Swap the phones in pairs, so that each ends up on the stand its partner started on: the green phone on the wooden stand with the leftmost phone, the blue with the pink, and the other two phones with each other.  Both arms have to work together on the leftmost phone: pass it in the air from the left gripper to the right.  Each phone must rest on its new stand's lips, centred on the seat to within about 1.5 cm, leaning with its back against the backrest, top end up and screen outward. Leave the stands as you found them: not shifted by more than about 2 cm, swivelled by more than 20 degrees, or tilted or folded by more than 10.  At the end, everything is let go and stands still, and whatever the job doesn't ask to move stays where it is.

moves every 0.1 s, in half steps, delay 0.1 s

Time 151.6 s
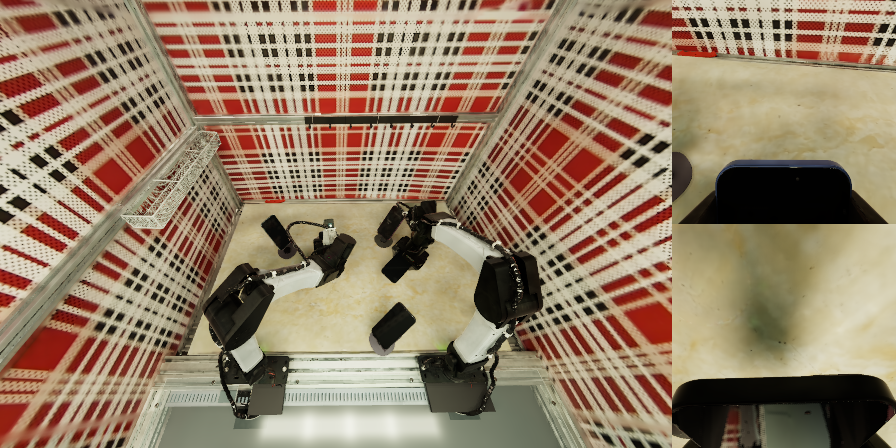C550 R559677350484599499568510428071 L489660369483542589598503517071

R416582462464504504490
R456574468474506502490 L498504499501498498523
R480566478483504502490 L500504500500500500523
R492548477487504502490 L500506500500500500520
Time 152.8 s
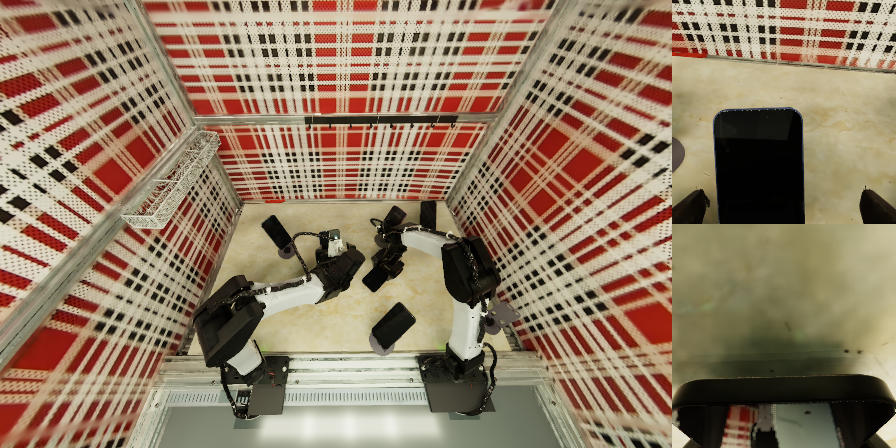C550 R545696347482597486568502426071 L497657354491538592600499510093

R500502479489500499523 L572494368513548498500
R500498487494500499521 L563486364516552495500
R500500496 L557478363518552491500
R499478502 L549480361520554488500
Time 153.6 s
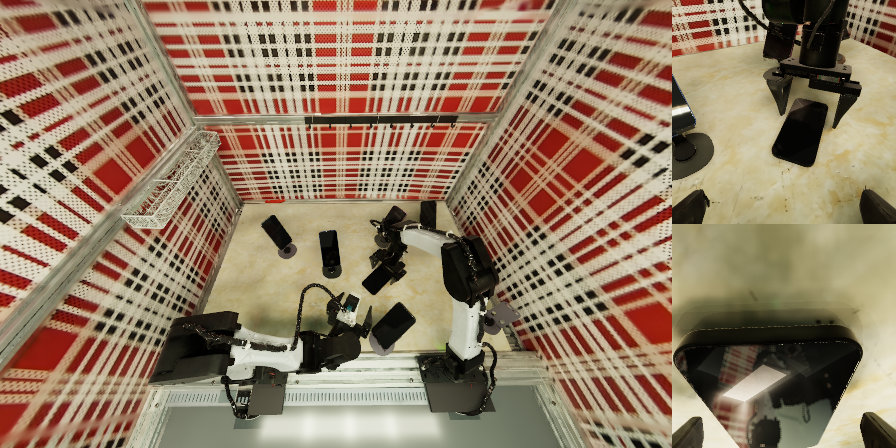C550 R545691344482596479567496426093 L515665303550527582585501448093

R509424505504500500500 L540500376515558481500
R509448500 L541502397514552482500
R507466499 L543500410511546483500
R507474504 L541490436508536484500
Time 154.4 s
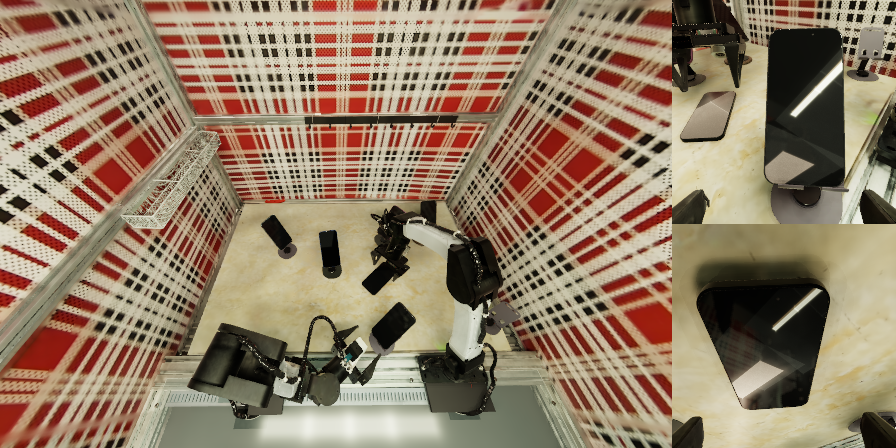C550 R546684344483596477568495426093 L522671281576516562563501422093

R503484511508500502500 L511490488502510496500
R503490508506500501500 L510494489503510499500
R502498505 L510496489502510501500
L507498490502508501500
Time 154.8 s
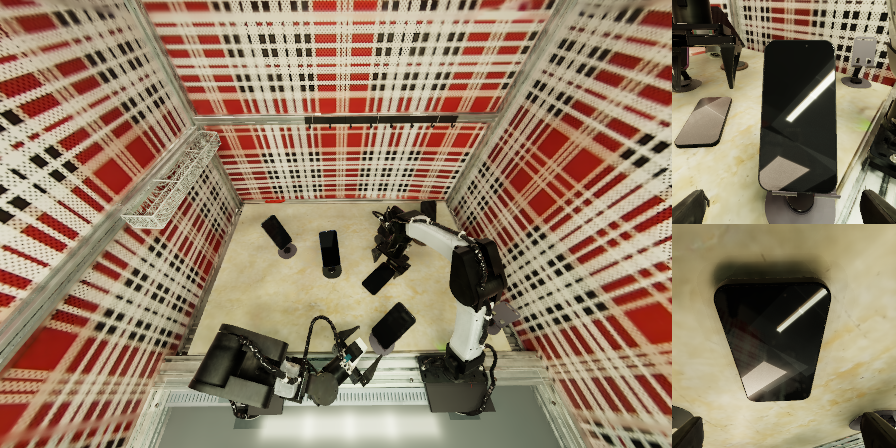C550 R546681345482596480568498426093 L522670281578515561562500421093

L505498494
hold
hold
hold
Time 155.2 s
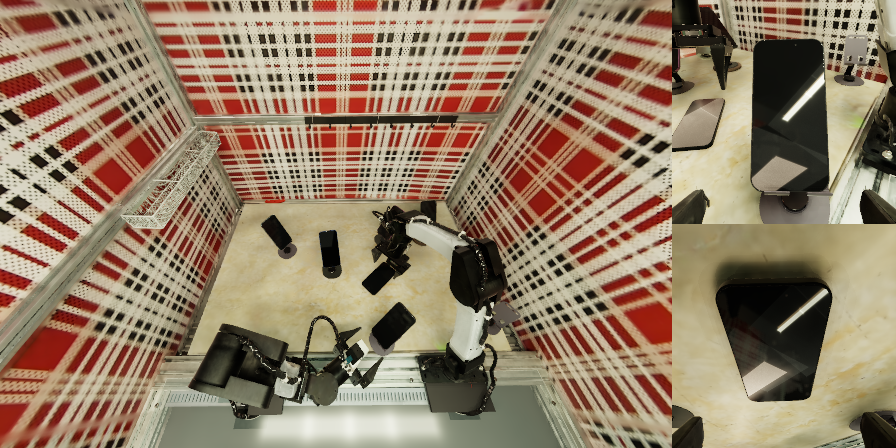C550 R546681345482596480568498426093 L523670280579515559559501420093

hold
hold
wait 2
L513500505498500495500
L526502507497502492500
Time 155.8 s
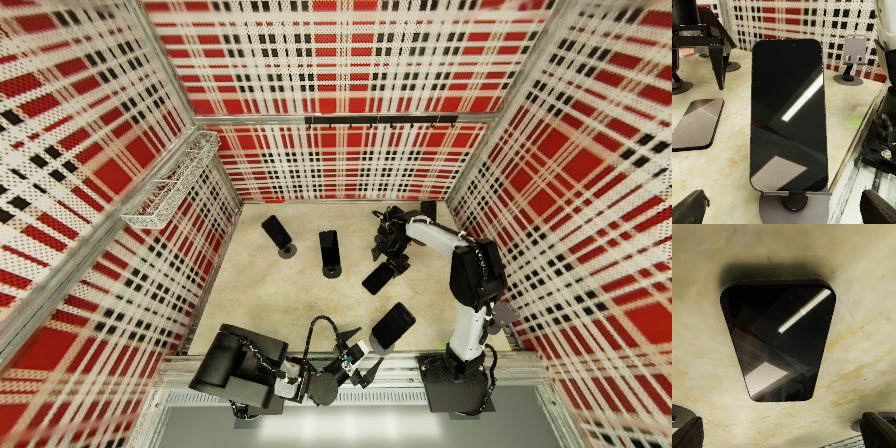C550 R546681345481596481568499426093 L523670279580515558559501419093

L543516513497504492500
L553522519496504491500
L548518521497504492500
L539512520498504495500
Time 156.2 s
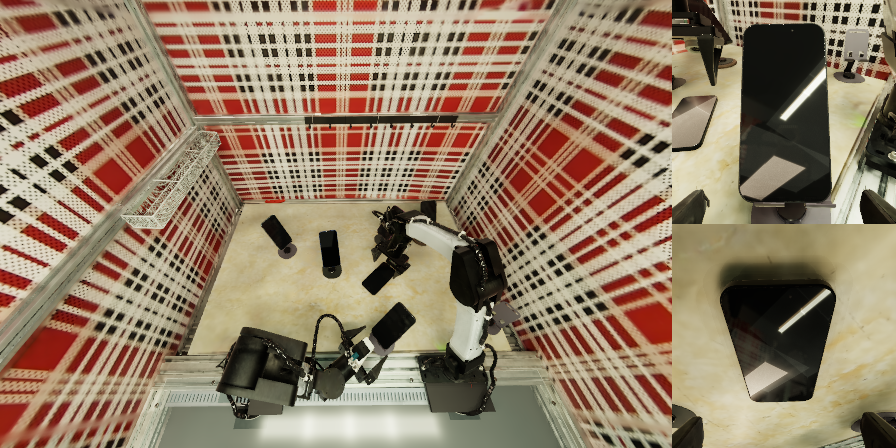C550 R546681345481596481568499426093 L528675282580516558559500419093

L526500511498504495500
L518496505
L512498499
L509498500
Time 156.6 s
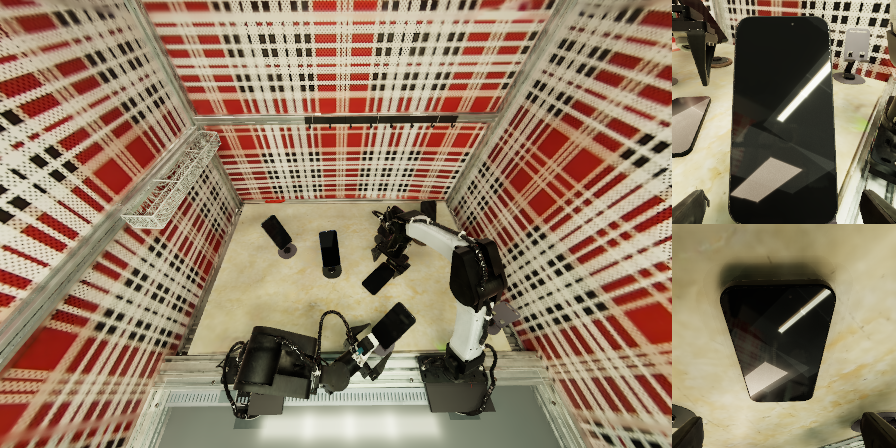C550 R546681345481596481568499426093 L531676284581515557558499418093

L508498502
L505498503
hold
hold
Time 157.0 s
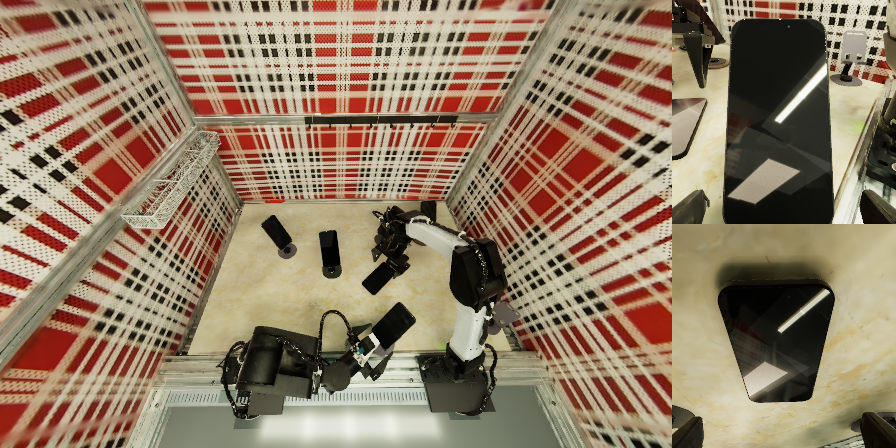C550 R546682345481596481568498426093 L532675284581515556557498418093

L512500507
L524498510499500497500
L530500516
L530506516
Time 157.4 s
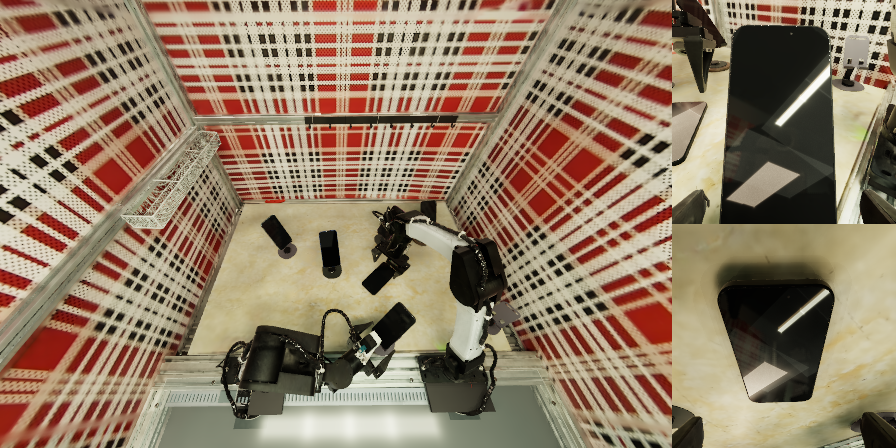C550 R546682345481596481568498426093 L534675285581513557558497419093

L522512514
L516516513501502507500
L508516506501502507500
L504512502501502507500
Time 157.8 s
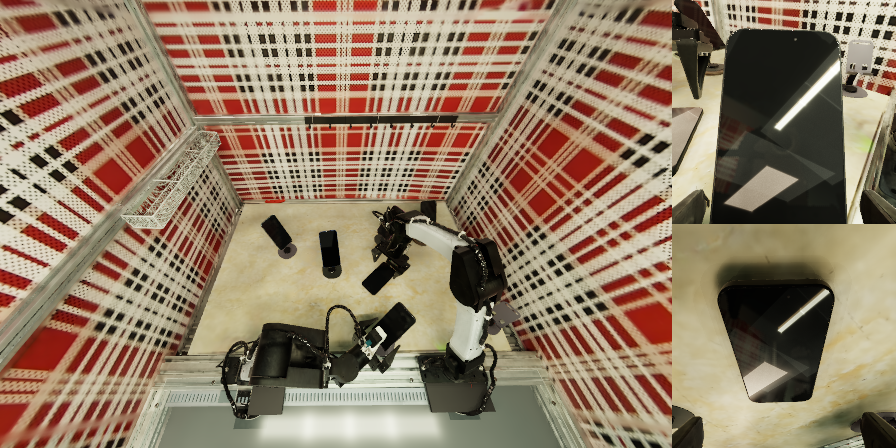C550 R546682345481596481568498426093 L538675288581512557558496419093

L501514498501502507500
L499514497501500507500
L498514499501500507500
L498512499501500507500
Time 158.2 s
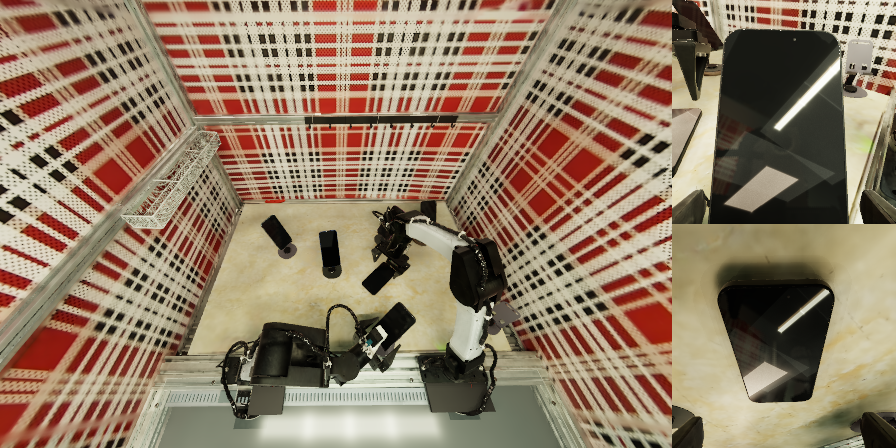C550 R546682345481596481568498426093 L538675288581512557558496419093

L498510499
L500508500
hold
hold
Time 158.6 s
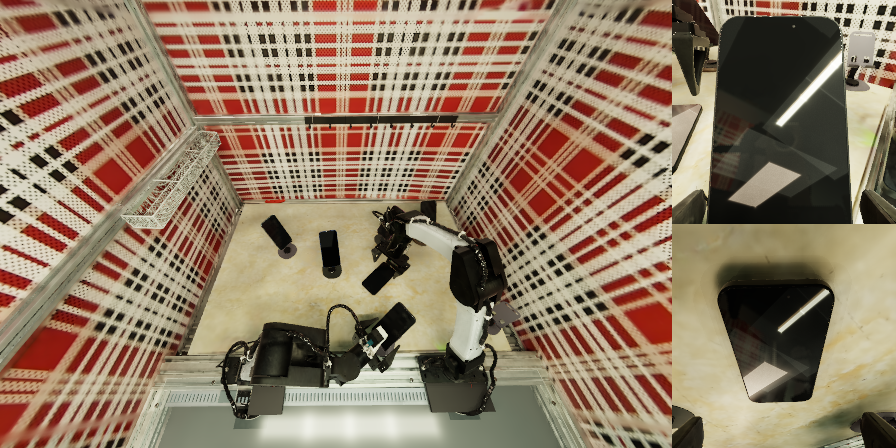C550 R546682345481596481568498426093 L538677288581514557558498418093

hold
hold
hold
R500478500508500497500 L501498498499500497460
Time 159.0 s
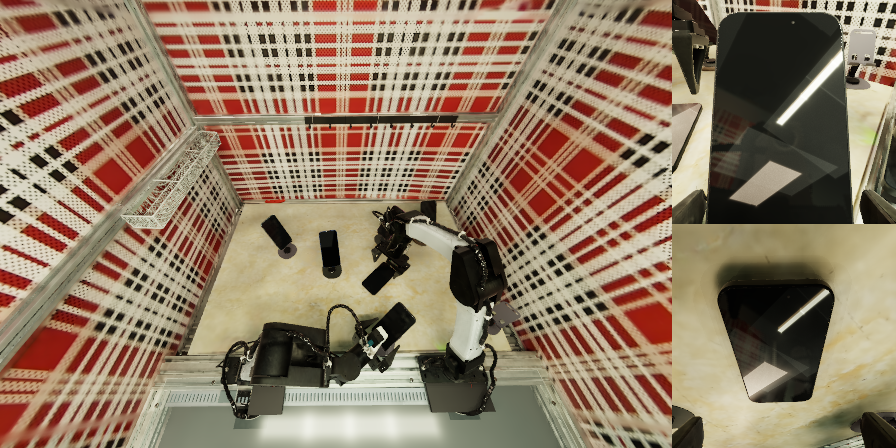C550 R546682345481596481568498426093 L538677288581515557558498418093

R500456500517500493500 L500498500499500497460
R497424496531502489500 L501498498499500497460
R497402492539502486500 L500498500499500497460
R498384483547504484500 L500498500499500497460
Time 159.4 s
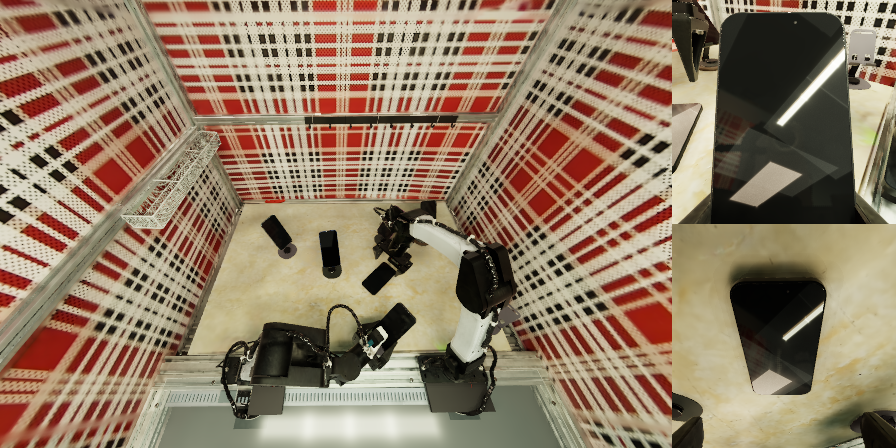C550 R546674345484598490567504426093 L538677288581515557558498418072

R503378477551508484500 L500498500499500497460
R515376472555514486500 L503478499
R520376470556518489500 L507460499500500496490
R527378469556520496500 L510442507501500498490
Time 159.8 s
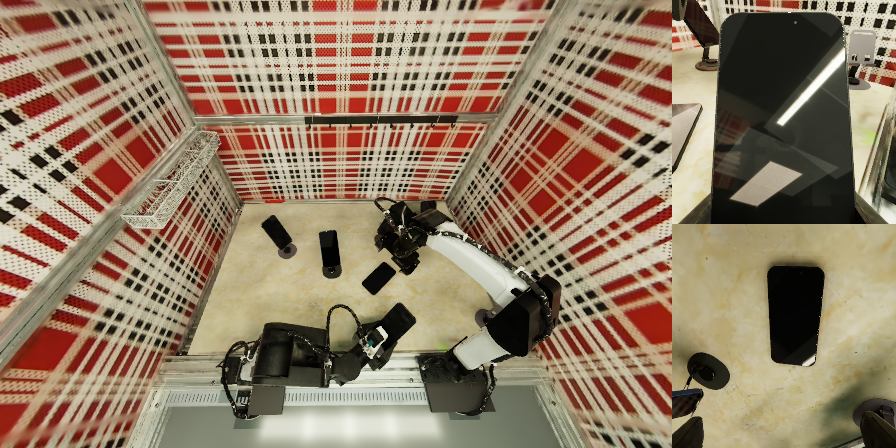C550 R546653340488598517567521429093 L538677288581515557558499418072

R532380469557522499500 L514426516503500499490
R534394470553522503500 L493416535510496507490
R534404475547522505500 L470420552518492518490
R527434487537518503500 L432432564525486534490
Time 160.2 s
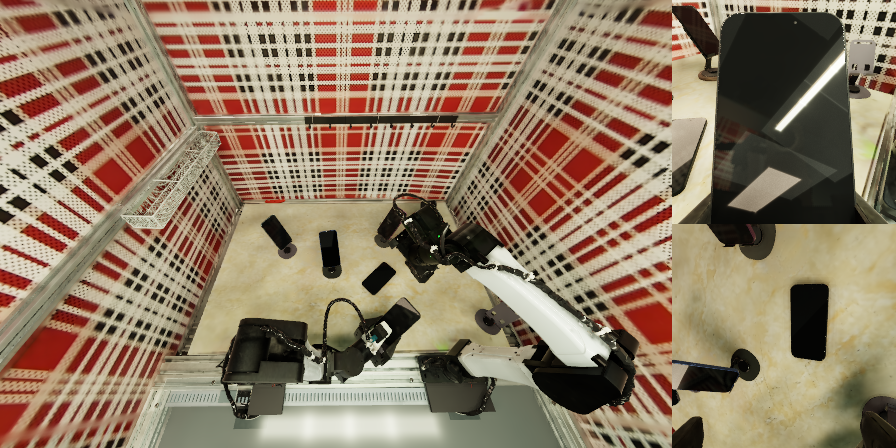C550 R550633332488589545561542433093 L539668291580516558558501419072

R517456498526514502500 L407446569530484545490
R507480508516510499500 L389460568533486553490
R499490515510508498500 L382468569531486557490
R496496516508504497500 L415486593526490554490
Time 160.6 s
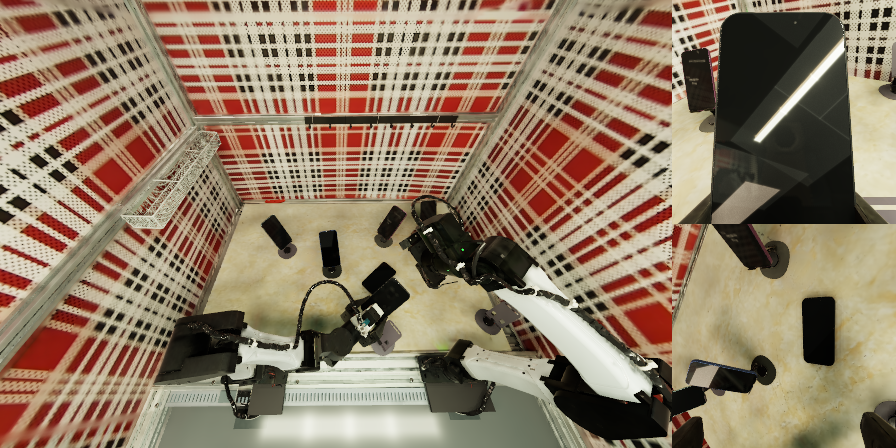C550 R554627328489583555556551435093 L526655303572519567564521426072

R494494515507504499500 L449500613520494551490
R493494514507502499500 L496508629515496544490
R490492515507502499500 L534488629512500533490
R491494513507502499500 L573460593511504522490
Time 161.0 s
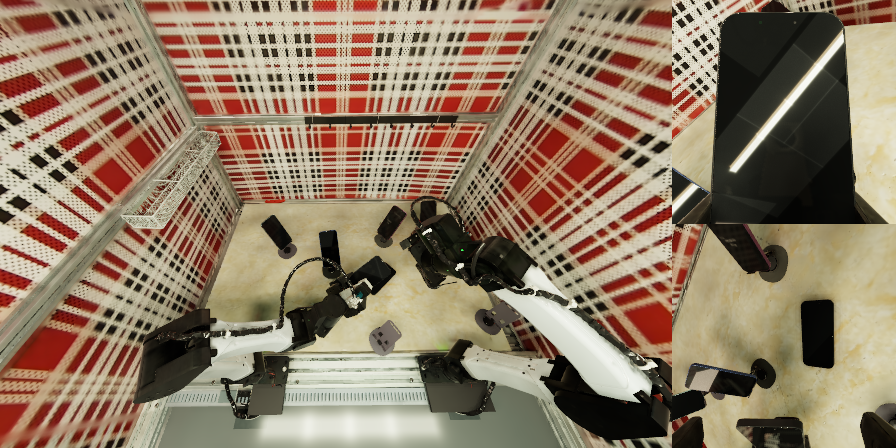C550 R554627328491582556556551435093 L518657326557532576561545435072

R493494514 L594442563514502516490
R493494512 L585446527513502514490
R495496509 L568460509510500512490
R498496504 L531476501507498508490
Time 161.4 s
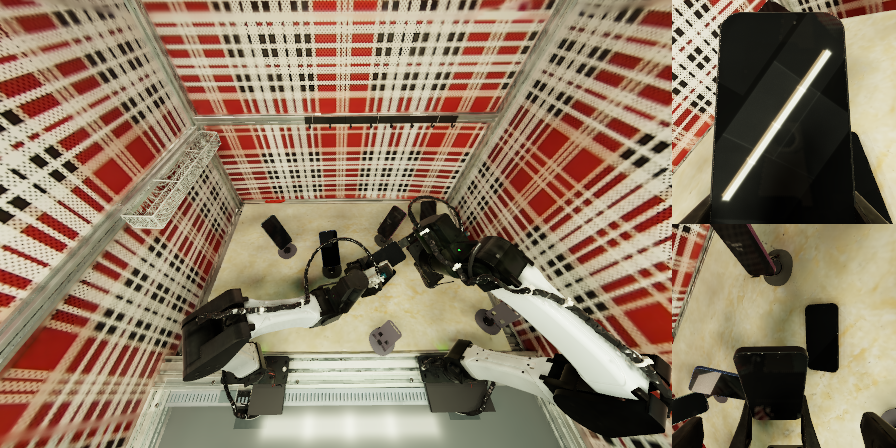C550 R553627330492581558556552435093 L531653334556534575555552435072

R497496501 L510480503505496503490
L497476505505494498490
L499468506505494494490
L502466505506494492490
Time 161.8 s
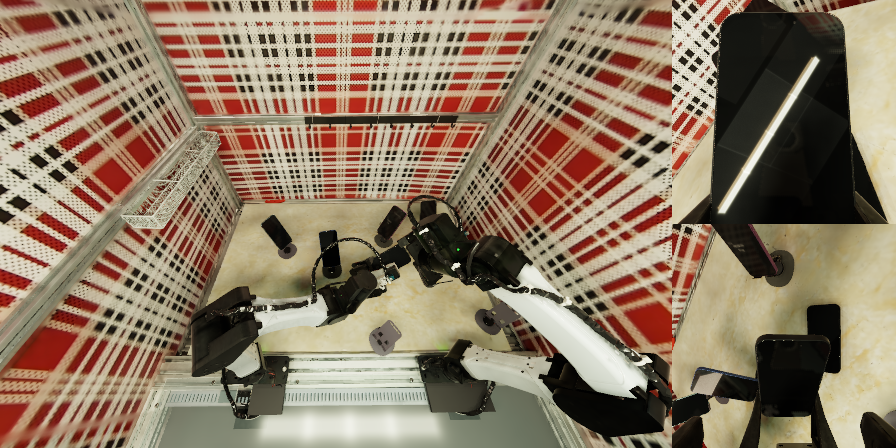C550 R553626330492581558556552435093 L533654334555537575552556435072

L502464505506496492490
L504464505506496492490
L505468503505498491490
L502476501504500493490
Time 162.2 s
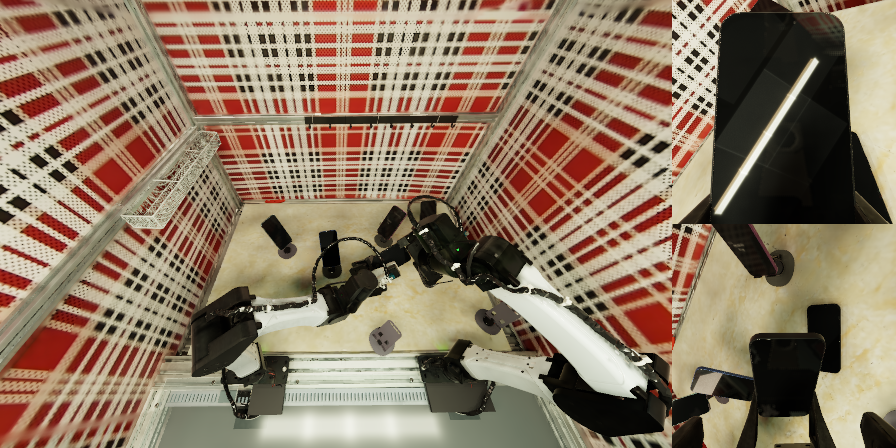C550 R553626330491581558556552435093 L533653335554535577553556437072

L500484500503500495490
L500486500
L500486500
L500486500
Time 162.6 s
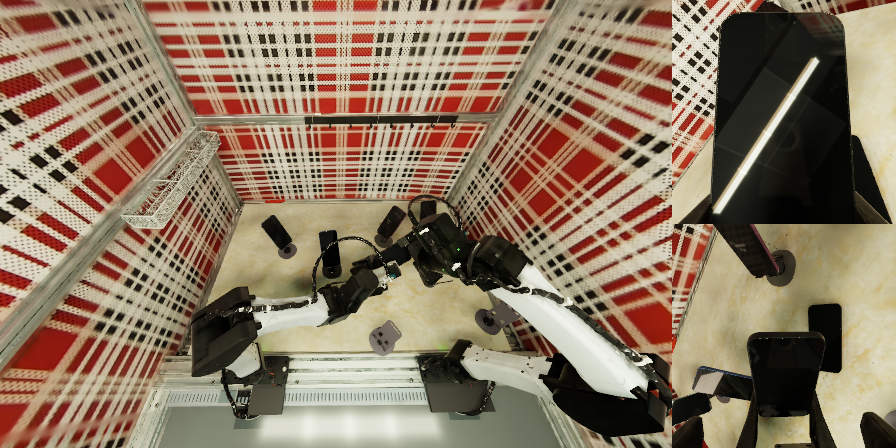C550 R553626330491581558555553436093 L533652335554535577554556437072

L500488500
L500492500
hold
hold
